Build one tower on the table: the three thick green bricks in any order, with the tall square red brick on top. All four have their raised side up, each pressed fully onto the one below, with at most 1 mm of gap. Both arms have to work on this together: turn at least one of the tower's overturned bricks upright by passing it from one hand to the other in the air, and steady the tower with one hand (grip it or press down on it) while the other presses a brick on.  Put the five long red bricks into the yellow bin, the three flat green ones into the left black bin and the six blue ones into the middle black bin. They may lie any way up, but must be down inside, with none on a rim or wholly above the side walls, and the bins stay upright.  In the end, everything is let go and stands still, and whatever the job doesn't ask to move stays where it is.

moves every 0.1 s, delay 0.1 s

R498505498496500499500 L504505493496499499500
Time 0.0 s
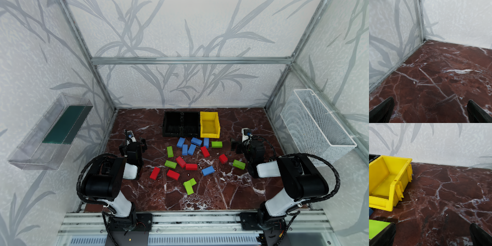C551 R578694387491532594599495511091 L423694382461530587592504540091

R496510495491501498500 L508509486492498498500
R490511492485501497500 L518510474488497496500
R484507491482501496500 L523509465486496495500
R477501491479501495491 L527510458484495495493
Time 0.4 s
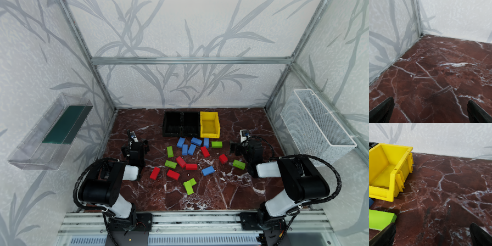C551 R575697385490543590599494514091 L430694378464537586593503538091

R475504488475501494491 L527513453481493495493
R473509484471501493490 L527515451480493496492
R474512480468502492494 L526511452480492496500
R473512477466502492491 L525507452481491496494
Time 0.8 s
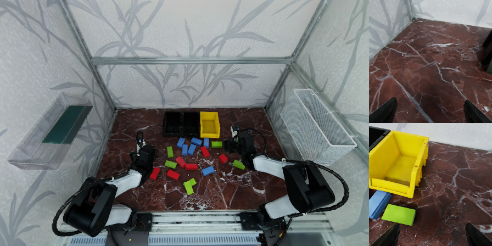C551 R563695384490561578598492519078 L444695366469552580594502535082

R472512475465501491494 L525506450481490496500
R470517472462501490491 L528505446480490495494
R470518468460500490493 L531504442479490495500
R469515466458500490490 L536504439477491495493
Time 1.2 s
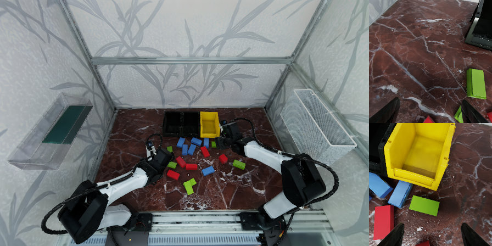C551 R548695382492584553596493526065 L463695351476570568594498534074

R469512465458499490493 L540506436475491495495
R467509465458498491490 L543507433473492495492
R467509464459497491493 L544506433473492495494
R472508467464498493492 L545505434473493495492
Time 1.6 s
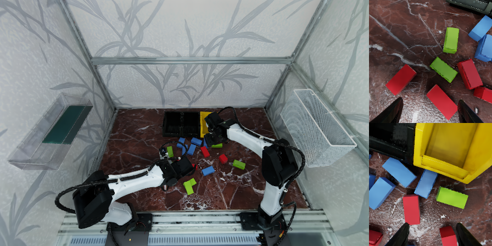C551 R533696380495597523595497532053 L485696334485585550594496534065

R476507471468498494495 L546504434473493495495
R487513475477499495500 L543503440476494495493
R494518481484500496500 L541503446478496496500
R502519481489501496500 L524510462484496499500
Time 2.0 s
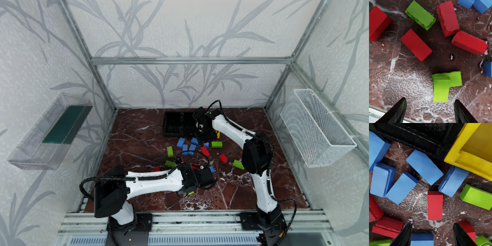C551 R526698378497600507594501535049 L502696318494594532593494535058

R504515485492501496500 L510516477490497501500
R503511488493501497500 L495516488494497504500
R503509489494501497500 L491513494497498505500
R503509489494500497500 L489510496498499506500
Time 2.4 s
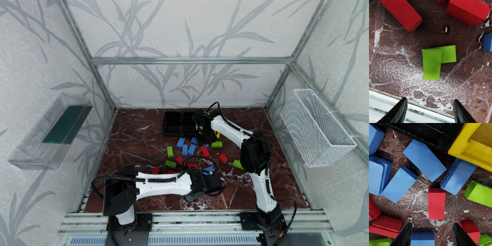C551 R527700377497600505594501534049 L507699313496597525593494537058

R503508490495500497500 L489507497499499506500
R503507490495501497500 L488506498499499505500
R503507490495501497500 L488505498499499505500
R502505492496500498500 L488504498499499505500
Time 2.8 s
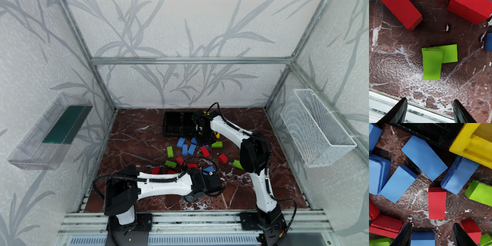C551 R527702375499600502594500534049 L507701313496597525593495537058

R502502495 L489503498499499505500
R501500498 L490503498499499505500
L491502498499500505500
L493502498499500504500
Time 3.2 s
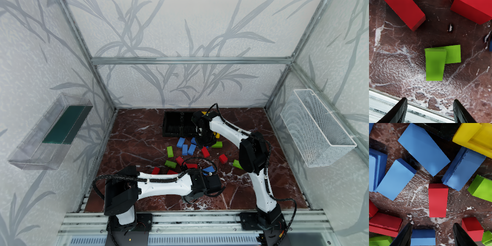C551 R527702374500600500594500534049 L505701312493597524593498538058

L495501499
L497500500
hold
hold
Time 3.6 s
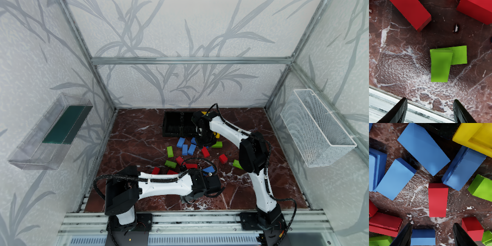C551 R527702374500600500594500534049 L504701312491597524593500538058

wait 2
R502508504502499501500 L510505507502501496500
R504515507503499502500 L519509513503502493500
R505528508503499502500 L519524518503502493500
R501532512504499503500 L516535522503501494500
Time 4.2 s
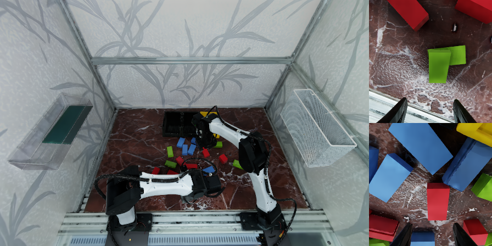C551 R529709372501600497594500535049 L506706314493597524593497538058

R499528513505499503500 L509535519503501496500
R498525512504500503500 L508529515502501496500
R498520510504500502500 L509516512503502495500
R498516509503500502500 L509510510503501495500
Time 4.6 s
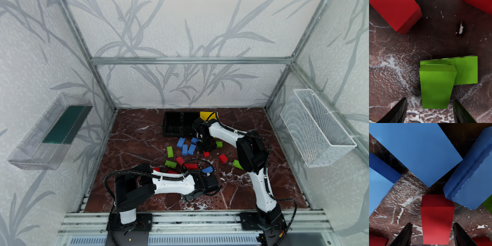C551 R529717373500600499594500535049 L505716317493597524593498538058

R499513508503500501500 L508507508502501496500
R499511508 L507507507502501497500
R500511507 L506506507502501498495
R500512506 L505506506502501498495
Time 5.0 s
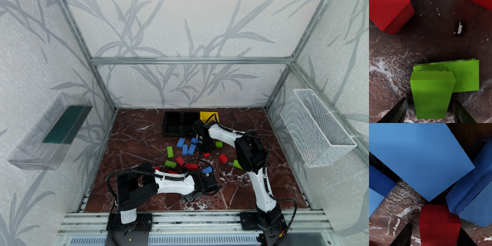C551 R529719373500600499594500535049 L506718317493597524593497537056

R501512504501500500470 L504504506502501498464
R501512503500500500470 L503503505502501498466
R503505501499500500484 L503498505501501499481
R504498499498500499489 L502493505501500499488
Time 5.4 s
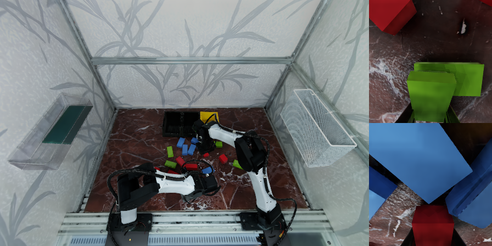C551 R529719374500600500594500535031 L505718317492597524593498537031

R505487498498499499470 L501483505501501499470
R505477497497499498470 L500472504501501500470
R506453500499497499470 L501452514502504499470
R505431506501495500490 L503434525503507496490
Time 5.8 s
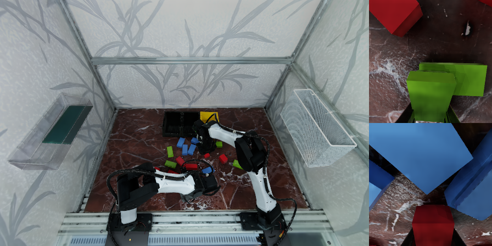C551 R530715372502600497593499536031 L504714317490597523593501536031

R507418523507485501490 L497443552504511495490
R510410539512475503490 L489461572505514497490
R516426560519464502490 L480482584505516500490
R522449573523456498490 L482490586505518501490
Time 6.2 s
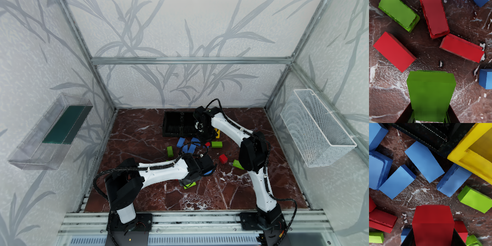C551 R529689385494599510585500552031 L499701337494596526595497533031

R526483580524452491490 L489492588505520500490
R524504584525451487490 L492492589506521499490
R519517582525455487490 L492491591506520498490
R514517582527459489490 L490490591506520498490
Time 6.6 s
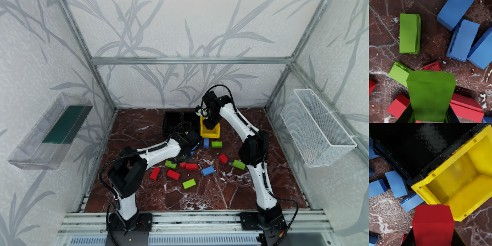C551 R537690406493596526555482581031 L490702362494596527598500522031

R508517570524469492490 L490490591507520498490
R504518559521477495490 L488490590507519498490
R500525544516485496490 L488490590507518499490
R500532536512489497490 L487490591507517499490
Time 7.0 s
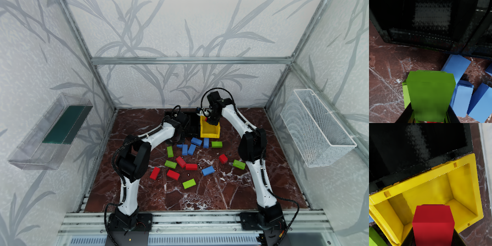C551 R541698422491592539532466588031 L484702390498595530600499509031

R499533528509494498490 L490497578507515499490
R500530523507496500490 L492506564507512499490
R500519517506498500490 L497515538505509499490
R501509515506499501490 L503519523504507498490
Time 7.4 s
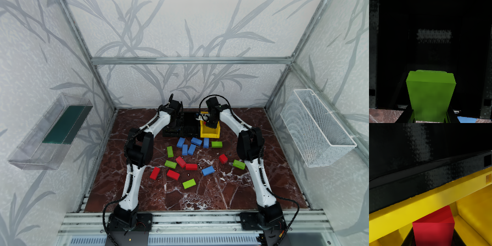C551 R540711425491592539525464590031 L479705411500594533600500501031

R501501515506500501490 L505513514505505498490
R502498513506501501490 L505507513505503497490
R502497512505501501490 L504502513505502498490
R502498511504501501490 L505498514506502497490
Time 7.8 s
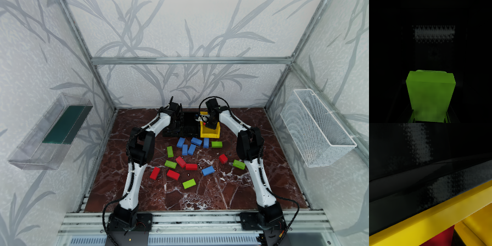C551 R540712426491591541525463589031 L479710411501595531600500498031

R502496511504501501490 L504497514506501497490
R502496511504501501490 L504496514506501497490
R502496510504501501490 L504496513505501498490
R502495509504500501490 L504496512505501498490
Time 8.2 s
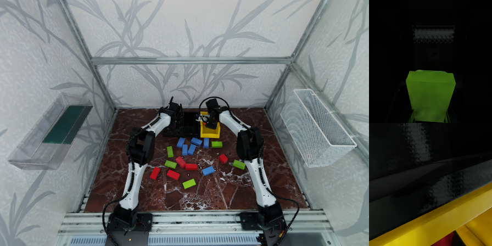C551 R540712427491590542526462589031 L479710411501595532600500498031

R500495507503500501490 L503497511505501498490
R499496504 L502496509504501498490
R499497501 L501497506
L500498503
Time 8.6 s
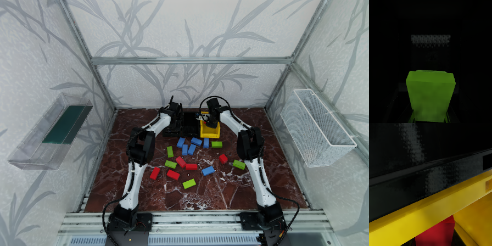C551 R541711429490589544526459587031 L480710414503593536600498496031

hold
R500501498
R500501498
R500501498
R500501498
R500501498
hold
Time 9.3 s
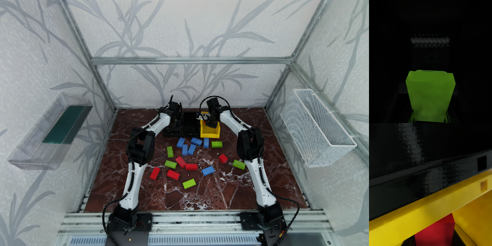C551 R541711429490589545526459587031 L480709414503593537600498496031

hold
L499501498
L499501498
L499501498
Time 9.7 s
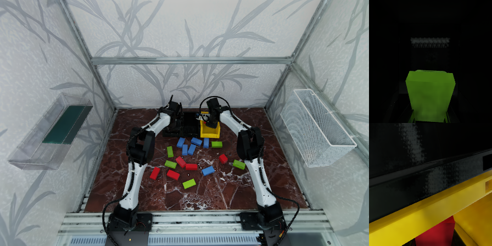C551 R541711428490589544526460588031 L480709414503593537600498496031

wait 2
L499501498499500501514
L499501497499500501510
L498491495498500501509
L498481493497500501500
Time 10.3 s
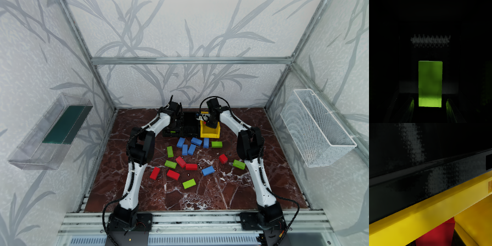C551 R541711428490589544526460588031 L480709413503594534600498496041

L501457489498504501500
L505435487501507501500
L513441464501517501500
L521449442501527501500
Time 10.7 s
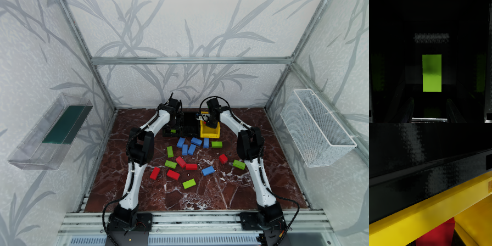C551 R541711428490589544526460588031 L479700411502595532600500492041

L527468421500534502500
L533484416500537501500
L533496418500537500500
L531499421501537499500
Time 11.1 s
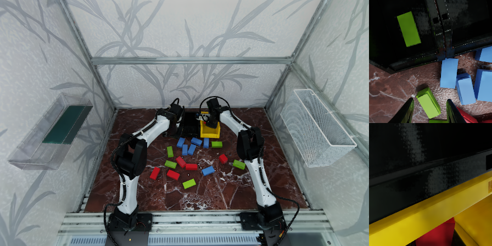C551 R541711428490589544526460588031 L486696382508597524591502459041

L530497423502537498505
L530495423503536496505
L531495422504536495500
L531497421503536494500
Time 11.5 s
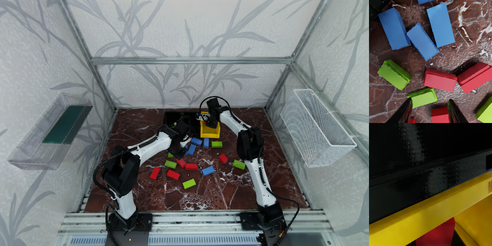C551 R541711428490589544526460588031 L494699351516598516566501425045

L529498425503533494500
L528499430503531493500
L521505451503522493500
L515510470503514494500
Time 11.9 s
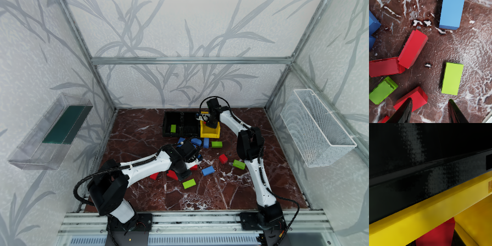C551 R541711428490589544526460588031 L500701330522597510542500409045

L509510489502506495500
L506507496502503496500
L506501499502502496500
L506499499502502497500
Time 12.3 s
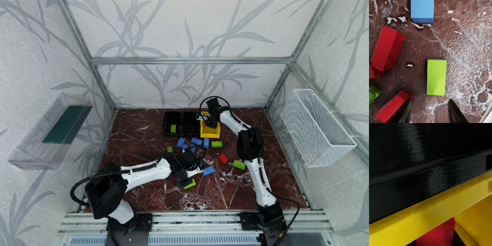C551 R541711428490589544526460588031 L500704328523597510539500408045

L505499498501501497500
L504498498
L503499497
L503499497
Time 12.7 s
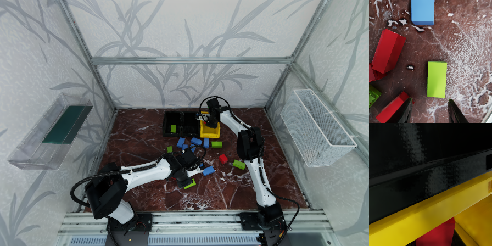C551 R541711428490589544526460588031 L501704329524596511538501408045

L503498497
L503497498
L502497500
L501497500
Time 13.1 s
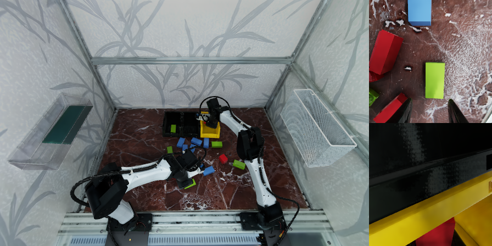C551 R541711428490589544526460588031 L502704328525596510537500407045

L501498500
hold
hold
hold
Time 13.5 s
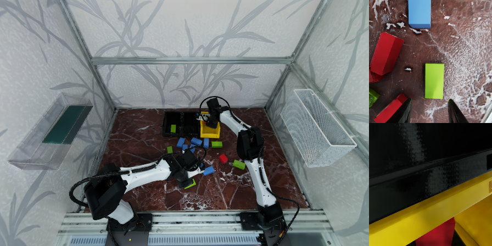C551 R541711428490589544526460588031 L502704328526596511537500407045

L501501498496502499500
L502502496492504497500
L504504497489505495506
L504506499486505495506
L508516501487504496505
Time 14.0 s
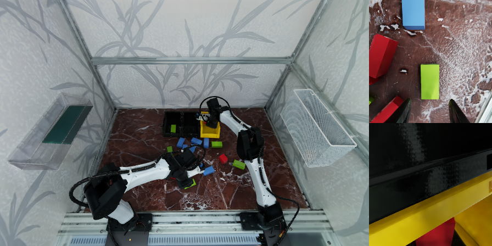C551 R541711428490589544526460588031 L503705327531595501535489407050

L513523501489504496500
L512523500494503497500
L510521500497502498500
L506516500
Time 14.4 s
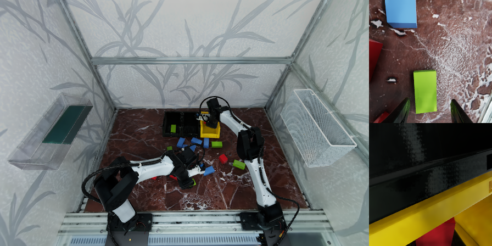C551 R541711428490589544526460588031 L505711327533594494533483407052

L502515497498501501500
L500512498
L500509498
L500508498
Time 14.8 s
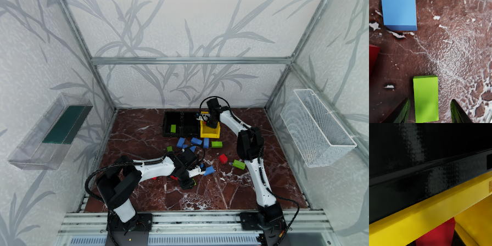C551 R541711428490589544526460588031 L506712327534594494532483407052

L499508497
L499508497498501502500
L499508497498501502500
L499506498
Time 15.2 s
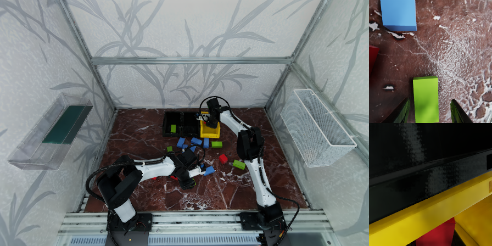C551 R541711428490589544526460588031 L506713327533594494532482407052

L499503499
hold
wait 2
R500500500500500499514 L500500500500500500494
R500500499500500499510 L500500500500500500494
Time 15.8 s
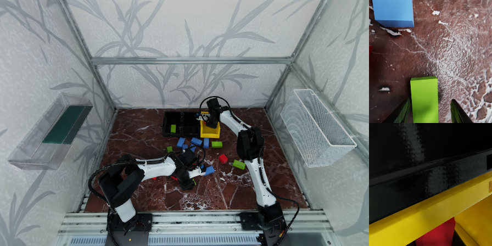C551 R541711428490589544526460588031 L505714327532594493532482407050

R501491497499500499509 L500500500500500500469
R502482496 L500501500500500500472
R499464490500502502500 L499501499499500500485
R495447488503503505500 L498502498
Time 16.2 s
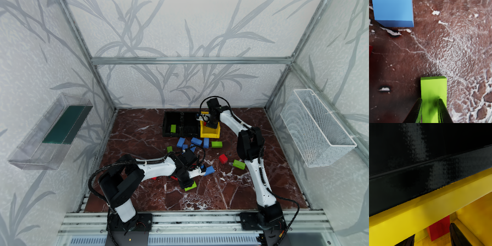C551 R542709426491591541526462589041 L505714327532594492532482407020

R489450476504506510500 L495492497498500502481
R481466463502507515500 L492482495498500503481
R474489447498508518500 L491462496498500503493
R467500443497509521500 L493442499
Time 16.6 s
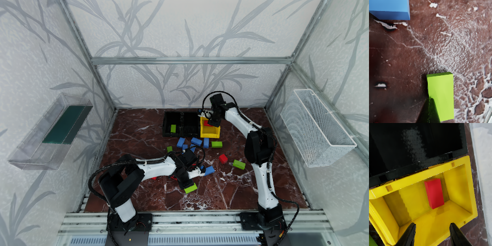C551 R540694414485589543534464587041 L504713325529595489532480408000

R465501440497511523500 L496439503502500498519
R464495440499512524500 L495448502502500498519
R467500453501510522500 L492469499500499500515
R469509466501509519500 L493481499
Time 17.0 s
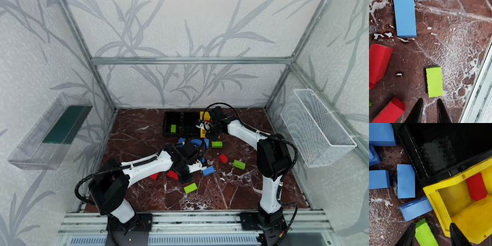C551 R532696389473588539546476585041 L505697326532594492531482407018

R477520488501506513500 L495487500
R485526501501504507500 L497487502
R489520508501503504500 L498489503
R491518508501502503500 L499490503502499498500
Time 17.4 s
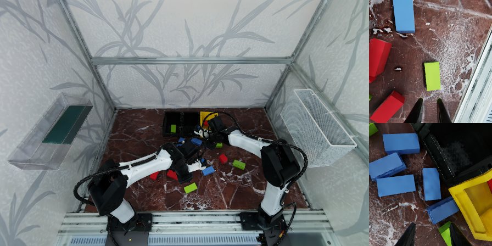C551 R528700384467585541552480583041 L503696326530595490532480407018

R493519505 L500489504502499497500
R495520503 L500489503502499497500
R495519502 L501490503502500497500
R495518502 L501492502
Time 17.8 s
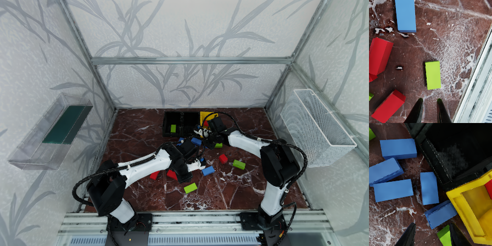C551 R528700385466584543553480583041 L503694326532594491532481407018

R495518502 L501496501
R496518501
R496516501
R497508500
